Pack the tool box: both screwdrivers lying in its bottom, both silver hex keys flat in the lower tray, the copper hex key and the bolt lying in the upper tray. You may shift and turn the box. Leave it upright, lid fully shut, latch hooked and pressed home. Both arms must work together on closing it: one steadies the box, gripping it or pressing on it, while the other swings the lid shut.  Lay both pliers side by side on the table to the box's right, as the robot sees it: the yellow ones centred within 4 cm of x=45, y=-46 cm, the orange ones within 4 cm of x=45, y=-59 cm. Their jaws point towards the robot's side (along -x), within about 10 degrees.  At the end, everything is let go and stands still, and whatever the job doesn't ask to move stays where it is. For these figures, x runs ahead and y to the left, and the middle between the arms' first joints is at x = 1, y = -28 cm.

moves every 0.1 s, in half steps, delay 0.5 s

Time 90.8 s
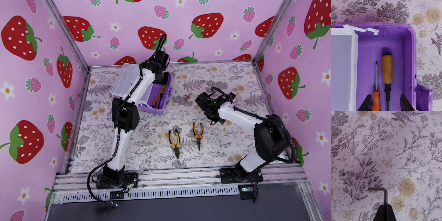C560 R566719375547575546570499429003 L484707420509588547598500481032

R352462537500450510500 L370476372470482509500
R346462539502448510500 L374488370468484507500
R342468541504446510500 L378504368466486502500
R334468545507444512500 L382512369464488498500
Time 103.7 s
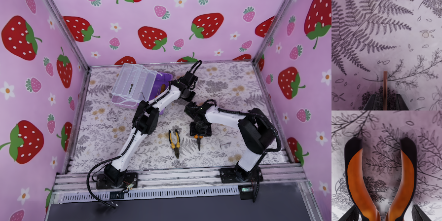C560 R537741349501600499600499498055 L526742415529587539581500441017

R500498500500500500494 L496486494
R500498500500500500494 L496448494500502498500
R498498500500500500504 L498412496506502494504
L500380500510502490500
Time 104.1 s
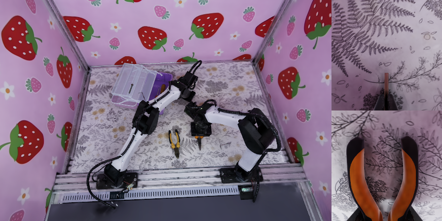C560 R537741349501600499600499498046 L526742415529587540581500441004

L502348500517500487500
L506340508519500485500
L509346512521500483500
L509378512519502487500
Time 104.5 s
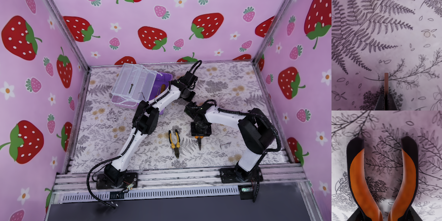C560 R537741349501600499600499498046 L526742415528588539581500441004

L508408508515502489500
L506422508512502491500
L508422508512500491500
L508422510513500489500
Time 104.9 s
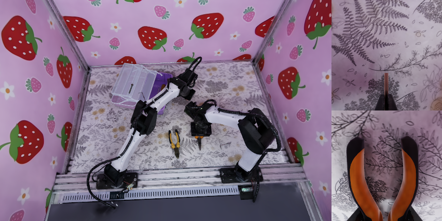C560 R537741349501600499600499498046 L525731414529587540581500441004

L510420510515500489500
L509424512515502489500
L508436510512500491500
L506462508508500494500
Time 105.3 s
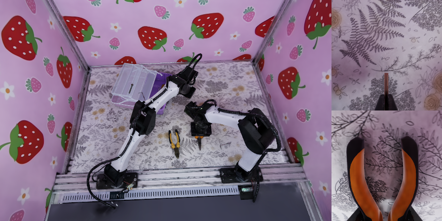C560 R537741349501600499600499498046 L525730414529587540581500441004

L504494504
L502514502
L500520502
L500518502
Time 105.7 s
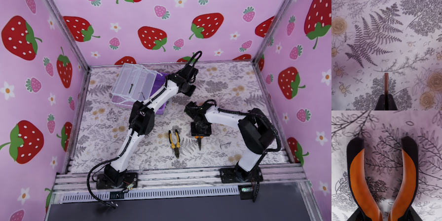C560 R537741349501600499600499498046 L526723414532584543581500441004

L500518502
L500518502
L500518500
L500518500
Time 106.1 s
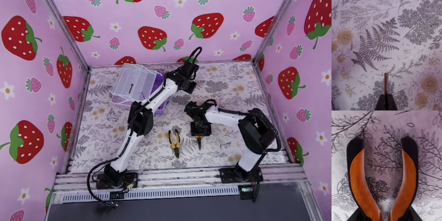C560 R537741349501600499600499498046 L526717415534582546581499441004

L500518500
L500518500
L500518498
L500516498
L500508498
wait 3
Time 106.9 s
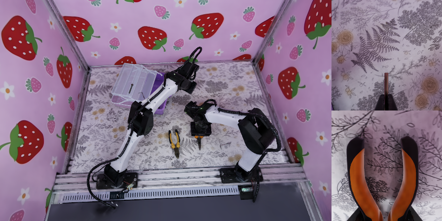C560 R537741349501600499600499498046 L527718415534582546581499441004

R502470500 L500482498502500498500
R502440500 L500466498506500494500
R521428527 L466436498506498496500
R542428552500498502500 L434408499506494496500
R574448585500496500500 L396370503506488498500
R591470604500492500500 L368348508506484498500
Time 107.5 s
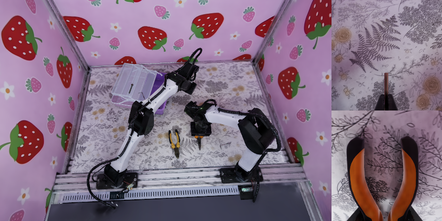C560 R537741349501600499600499498046 L526720415534582546581499441004

R597490610498486498500 L346356505502482502500
R597502614496482498500 L342382495498484506500
R591502614496480498500 L345404485492486508500
R587496616498480500500 L347412481492488506500
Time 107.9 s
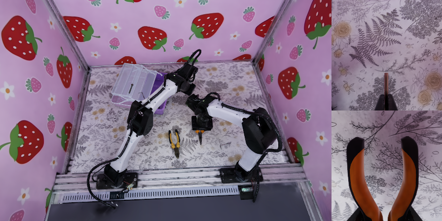C560 R541730358500600500600500495046 L522717414532583545582499442004

R589496616498482500500 L345418479492488504500
R593496618498482500500 L341422477494486504500
R589498606496484500500 L339434477494486504500
R580498594496484500500 L341448477494486502500
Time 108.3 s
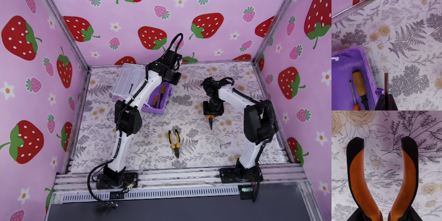C560 R557730379500600499600500495046 L498700418525583549588501453004

R559512561494486500500 L345468475494488502500
R540524538492486502500 L347486473492488502500
R520542507492490502500 L351506473490490502500
R508552496494492502500 L355516477492490500500
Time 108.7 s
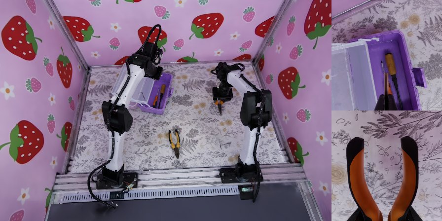C560 R571729402500600501600500499046 L473693419518586547593501462004

R502550494496494502500 L373520478494492500500
R502550498 L391514483498494498500
R502536504 L432518489
R502526502 L464530492506502498500
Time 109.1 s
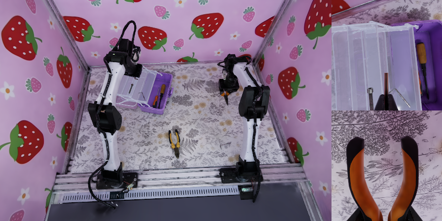C560 R580733412500600499600500503046 L447693419512589545596501473004

R502516500 L490544492506504498500
R502512498 L498540500510504498500
R502512496 L498520504514504499500
R502512496 L496502508516502501500
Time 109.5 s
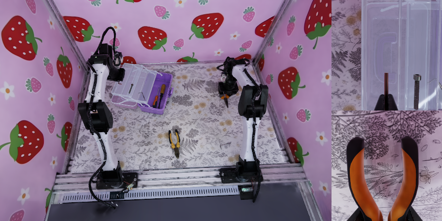C560 R580738411500600497600500505046 L428701417509591540598499480004

R502508496 L498494504512502501500
R502504498 L496492500506502500500
L496492492
L496490490
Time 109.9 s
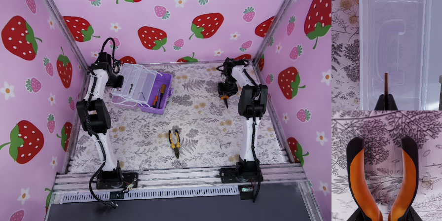C560 R580739411500600498600500505046 L425714415510593537598498480004

L496490490
L496490490
L498490490
L500492490
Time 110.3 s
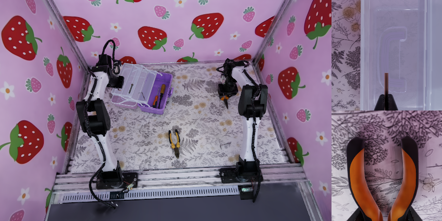C560 R580741411500600497600500506046 L425715417510590542598499479004

L500492490
L500492492
L500492496
L500494498
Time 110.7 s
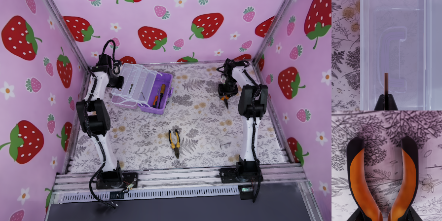C560 R581741411500600497600500506046 L425715417510590542598500479004

L498496500
hold
hold
hold
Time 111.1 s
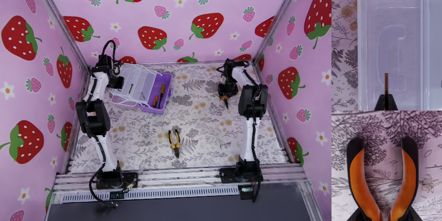C560 R581741411500600497600500506046 L426714416510590542598499478004

hold
hold
hold
L500496502
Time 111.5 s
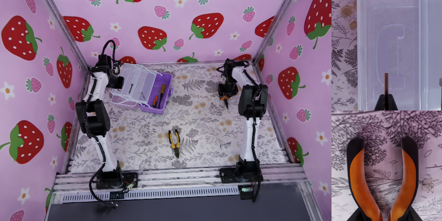C560 R580741411500600497600500506046 L426714415510591541598499478004

hold
hold
R500498500500500500514 L500496502502500500514
R500498500500500500514 L500498502502500500510
R500498500500500500510 L500498502502500500506
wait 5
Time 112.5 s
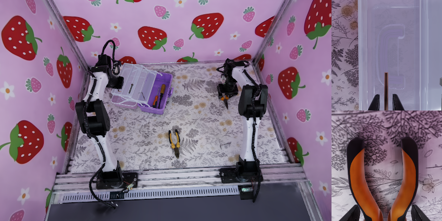C560 R580741411500600497600500506059 L426714415510590541598499478014

R500478502 L500468502
R500456502 L500436500
R507428484 L506400496
R512408466 L512388491
R528410419 L544428462490508498500
R543418380 L571474439484516497500
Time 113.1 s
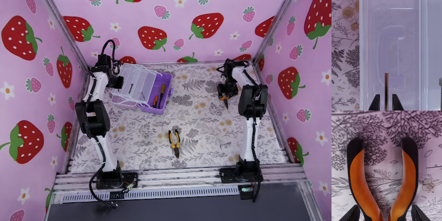C560 R580741411500600497600500506059 L426713415510590542598499478014

R550436360 L610522417480526497500
R552448374 L636528408486532497500
R540462404506498500500 L644522408494534498500
R533474423506496500500 L642512424502534498500
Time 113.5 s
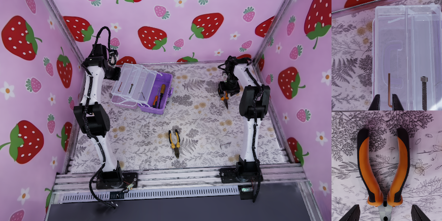C560 R582730407500600498600500506059 L425690418509585551598503478014

R522484453504496500500 L637514434506532498500
R515492471 L635520438506530498500
R507500488 L633528436504528498500
R502506492 L631530436506526498500
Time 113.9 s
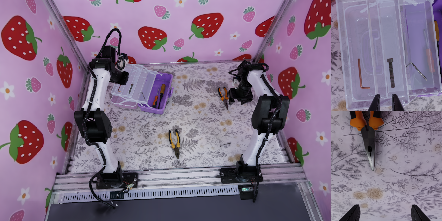C560 R590719383500600496600501503059 L444694403517590541593499463014

R500506498 L629530438506524498500
R500504500 L627532438506522498500
L627534440506522498500
L627540440506522498500
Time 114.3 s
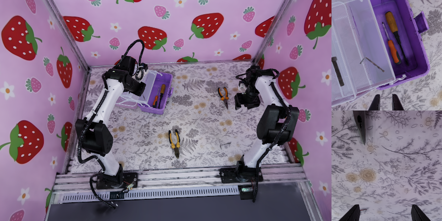C560 R593716376500600498600501504059 L467695390527588538583499445014

L627544440504522498500
L627546440506522498500
L627552442504520498500
L629566442502520500500
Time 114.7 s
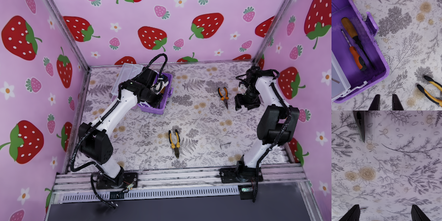C560 R593716376500600497600501505059 L489699377535587535572499430014

L629578442500520500500
L629584440500522502500
L629582440502522500500
L631580438502522500500
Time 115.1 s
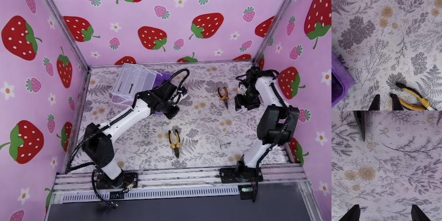C560 R593716376499600497600501505059 L507702366543585531560499420014

L633572442504522496500
L639564444504522494500
L628554452504520492500
L616550457504516492500
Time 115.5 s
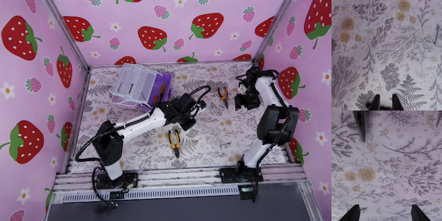C560 R593716376499600498600501505059 L530712352549584523544498410014

L583540470504512496500
L561534479502508498500
L538524492
L526522497
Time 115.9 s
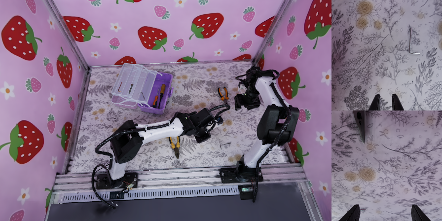C560 R593716376499600498600501505059 L549722341553584515530498405014

L518524497
L516526497
L516526497
L516526497
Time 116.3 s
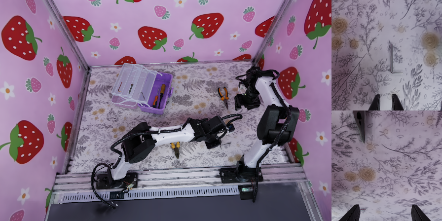C560 R593716376499600498600501505059 L559725337555582513525499403014

L512524495
L506514496
L504502500
L502496504
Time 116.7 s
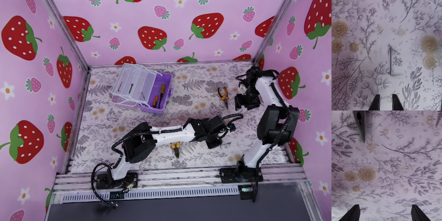C560 R593716376499600498600501505059 L559725337556582513525499403014

L502496504
hold
hold
hold
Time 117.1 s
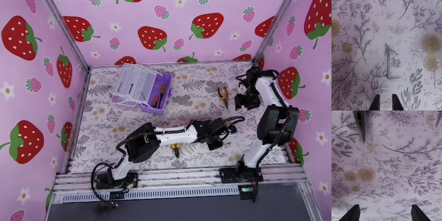C560 R593716376499600498600501505059 L561728336555583512524499403014

hold
L512506503500498500515
L526508505500498500515
L546516506500500500509
L558522505
L544536500
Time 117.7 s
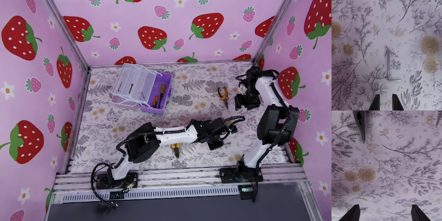C560 R593716376499600498600501505059 L561727336555582513524499403014

L526546497498500506500
L502552494498500508500
L496550496498500506500
L498538498
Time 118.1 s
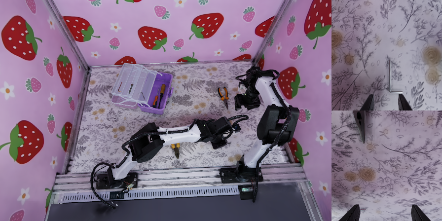C560 R593716376499600498600501505059 L567728338557581514525499403028

L498532498
L494536496
L490544496
L488548493498500506500
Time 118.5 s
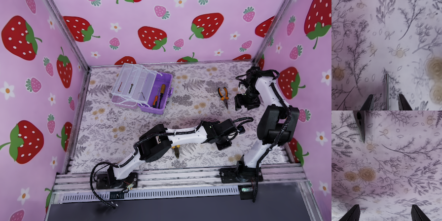C560 R593716376499600498600501505059 L572735338556582513524499403028

L486548493498500506500
L486540493498500506500
L486532493
L488526493
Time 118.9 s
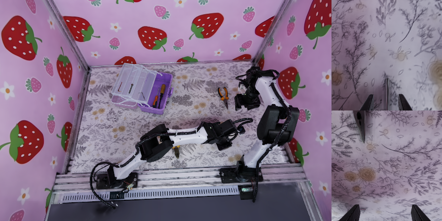C560 R593716376499600498600501505059 L574736339557581514524499403028

L488524493
L486526493
L486526493500500506500
L488522493
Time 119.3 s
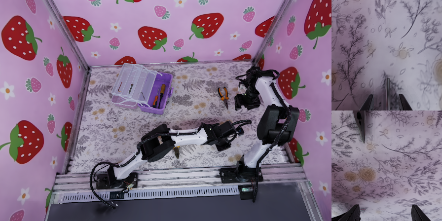C560 R593716376499600498600501505059 L574739339557581514525499403028

L492514496
L498504498
hold
hold
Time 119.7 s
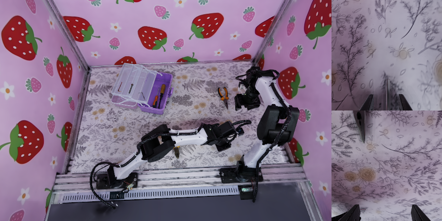C560 R593716376499600498600501505059 L573740338556581514525499403028

hold
L498506500500500500494
L498510500500500500494
L498508500498500502488
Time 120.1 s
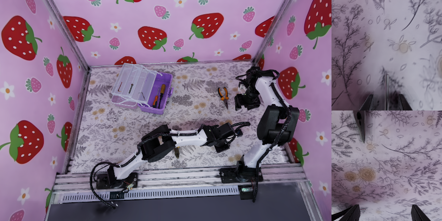C560 R593716376499600498600501505059 L572742338555582514525499403028

L496510498498502502488
L494508498498502504489
L494510498498500504492
L494510498498500504494
L494510498498502504495
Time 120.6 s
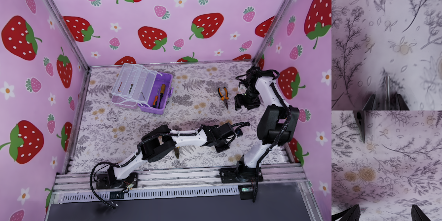C560 R593716376499600498600501505059 L573742338556581514525500403021

L494498498
L494486498
L494448498
L494412498498500504504
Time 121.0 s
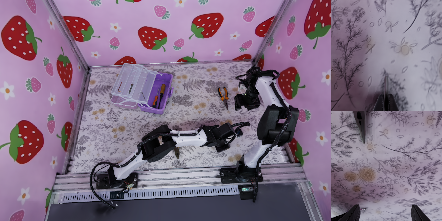C560 R593716376499600498600501505059 L573742338556581515525500403004

L498380498
L504352500
L506360500502502492500
L500374498502502492500
L498402498500502492500
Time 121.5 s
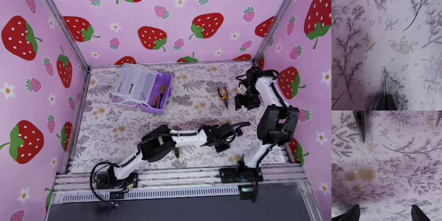C560 R593716376499600498600501505059 L572742338554583514525500403003

L498418498500500492500
L502426498502500490500
L506426500503500486500
L510422502505502484500
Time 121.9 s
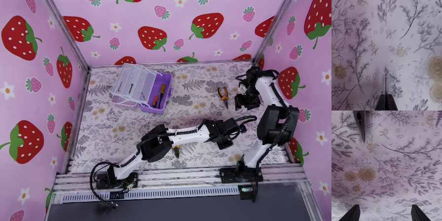C560 R593716376499600498600501505059 L572730338552585513525500403004

L510422502505502484500
L510428500505500486500
L510446500503500488500
L506472500500500494500
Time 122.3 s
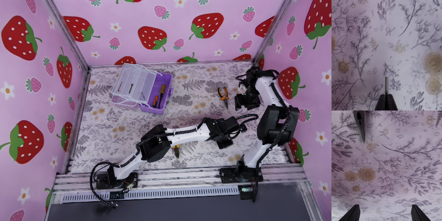C560 R593716376499600498600501505059 L571730338549586512525500403004

L502502498
L500516500
L500516500
L500514500
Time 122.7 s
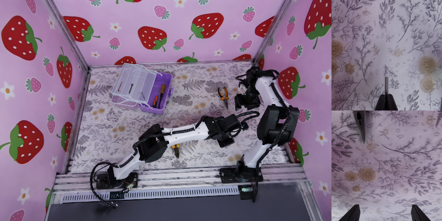C560 R593716376499600498600501505059 L572722338553583514525500403004

L500514500
L500516500
L500516500
L500514500
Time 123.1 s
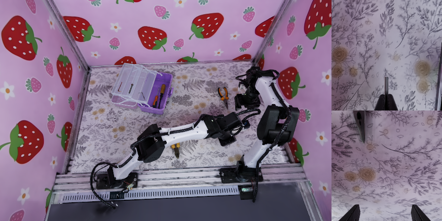C560 R593716376499600498600501505059 L572718338556582514525500403004

L500514500
L500514500
L500512500
L500508502
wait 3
R500500500500500500514 L487496511500496500500
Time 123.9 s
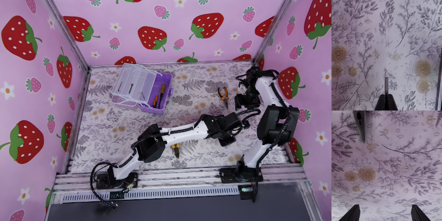C560 R593716376499600498600501505059 L572719338555583513525499403004

R500500500500500500514 L475494521500490500500
R500500500500500500508 L440490547500478500500
L409482570502466500500
L384456597504456496500
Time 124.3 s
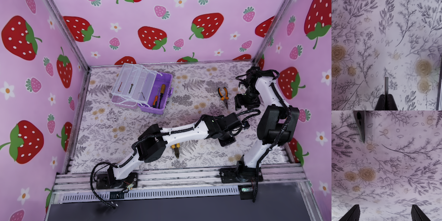C560 R593716376499600498600501505059 L572720338555583513525499403004

L383426613508450490500
L385420613511448486500
L385432607510450490500
L379448601508450494500
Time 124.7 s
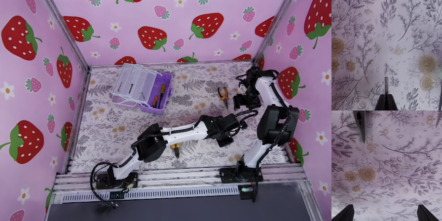C560 R593716376499600498600501505073 L568724339551585513528498404004

L375458600508450496500
L371460598506450498500
L369456598508450498500
L370454596508450498500
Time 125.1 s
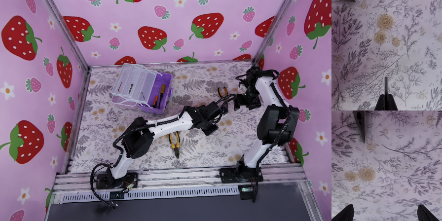C560 R593716376499600498600501505073 L549719355546585525551498414004

L364460590506450500500
R486502491 L362464586504450502500
R473504485 L360468584504450504500
R431508467500496500500 L362464582504450504500
